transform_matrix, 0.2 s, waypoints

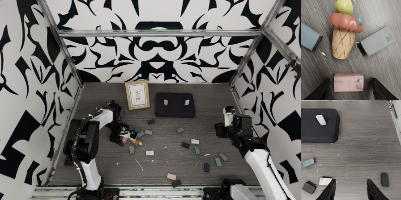R 289 -309 172, 71 -1 -71, -1 -100 0, 46. L 290 207 16, -13 -29 -95, -93 36 2, 65. Camera -112 65 900, 62 -1 -79, -1 -100 1
right matrix: 0.707 -0.012 0.707 0.289 -0.008 -1.000 -0.009 -0.309 0.707 0.001 -0.707 0.172; gripper: 0.046
left matrix: -0.336 -0.933 -0.128 0.290 -0.888 0.359 -0.286 0.207 0.313 0.018 -0.950 0.016; gripper: 0.065

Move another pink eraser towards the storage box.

right matrix: 0.707 -0.012 0.707 0.289 -0.008 -1.000 -0.009 -0.309 0.708 0.001 -0.707 0.172
left matrix: -0.341 -0.933 -0.117 0.295 -0.888 0.361 -0.286 0.210 0.309 0.007 -0.951 0.002; gripper: 0.066
